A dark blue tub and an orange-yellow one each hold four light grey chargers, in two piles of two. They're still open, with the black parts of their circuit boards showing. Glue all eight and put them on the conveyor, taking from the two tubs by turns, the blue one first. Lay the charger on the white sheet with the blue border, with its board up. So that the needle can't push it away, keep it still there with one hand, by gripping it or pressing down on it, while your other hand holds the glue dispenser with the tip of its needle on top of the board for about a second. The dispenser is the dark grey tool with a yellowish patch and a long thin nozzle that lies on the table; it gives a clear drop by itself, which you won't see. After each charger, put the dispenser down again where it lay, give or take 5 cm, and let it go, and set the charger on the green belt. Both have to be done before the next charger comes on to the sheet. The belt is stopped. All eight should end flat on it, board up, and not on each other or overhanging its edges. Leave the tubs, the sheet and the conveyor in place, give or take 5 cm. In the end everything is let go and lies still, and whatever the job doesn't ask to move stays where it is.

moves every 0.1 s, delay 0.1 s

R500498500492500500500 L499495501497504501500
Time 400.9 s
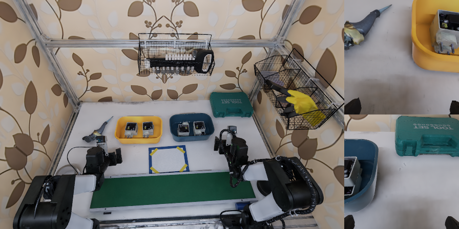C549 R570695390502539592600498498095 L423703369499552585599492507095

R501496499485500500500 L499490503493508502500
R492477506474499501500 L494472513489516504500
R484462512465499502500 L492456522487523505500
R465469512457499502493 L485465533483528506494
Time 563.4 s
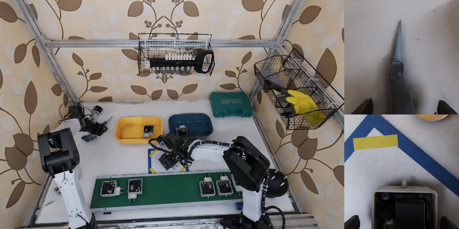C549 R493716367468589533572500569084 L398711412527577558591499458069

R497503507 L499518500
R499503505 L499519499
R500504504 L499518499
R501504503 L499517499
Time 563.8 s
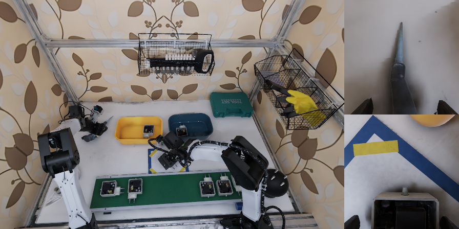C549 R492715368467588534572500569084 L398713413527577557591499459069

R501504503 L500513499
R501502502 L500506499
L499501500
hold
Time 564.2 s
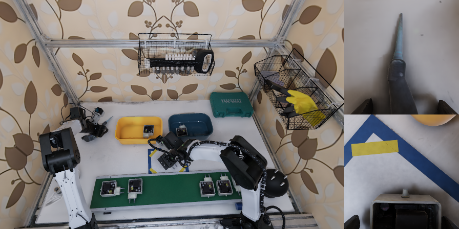C549 R492716368467588534572500569084 L398715412527578556591498459069

hold
R500500501500500500482 L500501500500500499460
R500500501500500499482 L500501500500500499460
R500500501500500500490 L500501499499500499460
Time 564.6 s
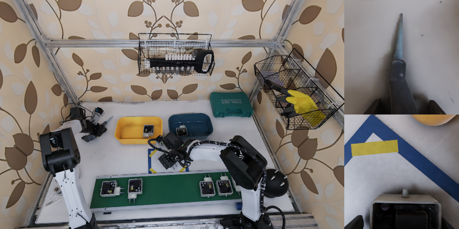C549 R492716368467588534572500569067 L398715413527578557591498458038

L499502499499500500463
L500502499499500500463
L500502499499500500463
R499498500500500500460 L500502499
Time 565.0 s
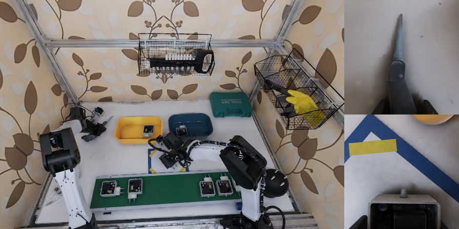C549 R492717368468588534572500569067 L398715413527578557591498458038

R499498500500500500460 L500502499
R499498500499500500460 L500502499
R498498500499500500460
R499502499499500500460 L500492497
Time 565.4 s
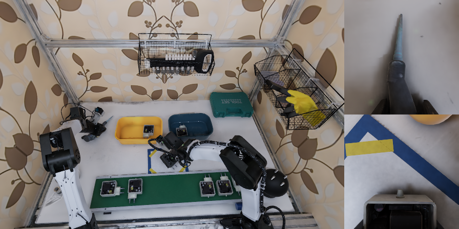C549 R493717368469589534573499569059 L398715413528578557591498458038

R500505499499500499490 L501483496498500500490
R500503499 L501458496498501500490
R499502499 L501432498500502500490
L510413489505512504490
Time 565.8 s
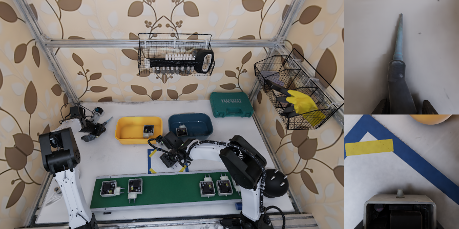C549 R493717368469589534573499569059 L398712410529582550590494458038

L520398482513523508490
R500502499 L536407461517535511490
R499502499 L548418448520543512490
R500502499 L559439436519548511490
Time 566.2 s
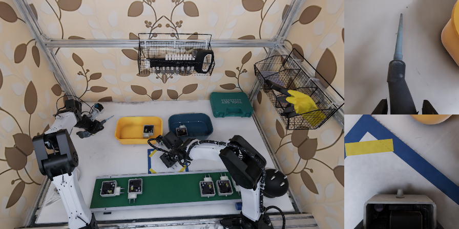C549 R493717368469589534573499569059 L404696400533582546579503438038

L563456434518551511490
R500502499 L561464440519550511490
L558464444521548511490
L562469456523541508490
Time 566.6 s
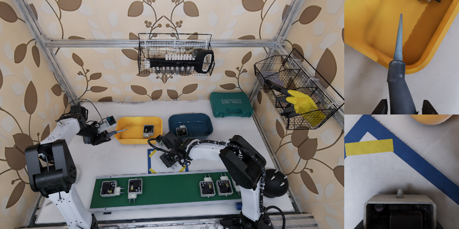C549 R492717369469589534573499569059 L423693379543585531540513409038

L567475464522534505490
L575492472517525501490
L578504480513517499490
L573506488511510498490
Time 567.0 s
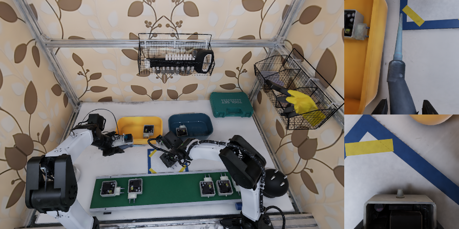C549 R492717369469589534573499569059 L447697365549585521507520402038

L566500496510505497490
L549489506511501496490
L537485511511499495490
L520485511509497495490
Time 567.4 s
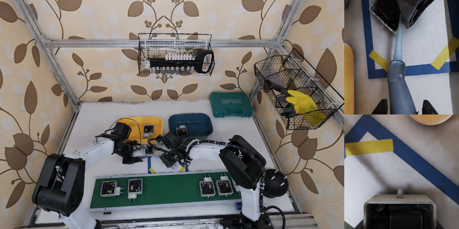C549 R492717369469589534573499569059 L465701361550585518498522403038

L510486510507497496490
L505485509507497496490
L505485509507498496490
L505484508507499496490
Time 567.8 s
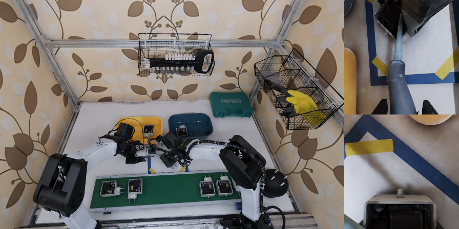C549 R492717369469589534573499569059 L466702361549585520500523403038

L506483508507499496490
L505484507506500497490
L505485505505500497490
L504487504504501498490
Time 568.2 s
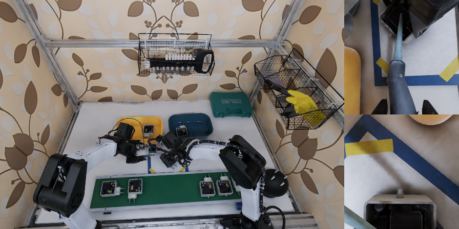C549 R492717369469589534573499569059 L466701363550584523502525403038

L503490502503501498490
L502494501
L501497501
L501499500
